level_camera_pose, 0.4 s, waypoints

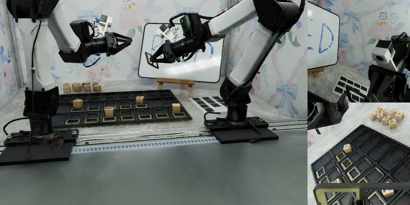R 1 173 1019, -89 40 24, 39 38 84, 11. L -101 109 1055, 94 -10 33, 25 -45 -86, 27. Camera 373, 0 32 95, 100 0 0
R500543505411540524539538584011 L475527514594490533525455414027

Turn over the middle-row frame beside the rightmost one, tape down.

R497520503400496509506545589000 L483521515597481514504455411027
